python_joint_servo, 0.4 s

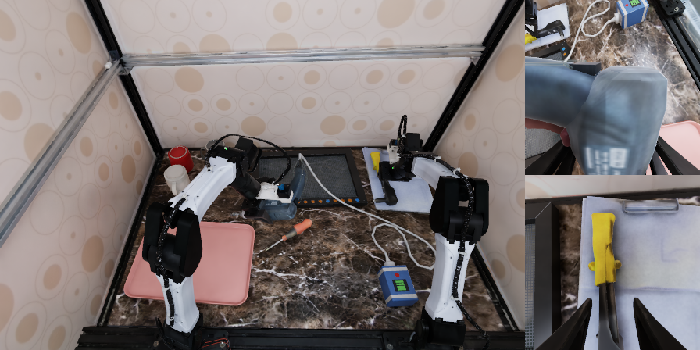R joints -6 132 103 -30 -2 -2, 562 -352 47, 51 -1 -86, -5 -100 -2, 56. L joints -20 107 95 -69 36 86, 324 82 176, -8 -59 -80, -95 29 -12, 77. Camera -143 84 877, 65 3 -76, 2 -100 -3
right.servo_j([-0.098, 2.297, 1.792, -0.521, -0.033, -0.032])
right.gripper.move(0.056)
left.servo_j([-0.356, 1.876, 1.653, -1.199, 0.624, 1.506])
left.gripper.move(0.077)

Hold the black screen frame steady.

right.servo_j([-0.105, 2.208, 1.803, -0.634, -0.102, -0.134])
right.gripper.move(0.049)
left.servo_j([-0.281, 1.826, 1.603, -1.028, 0.876, 1.355])
left.gripper.move(0.036)
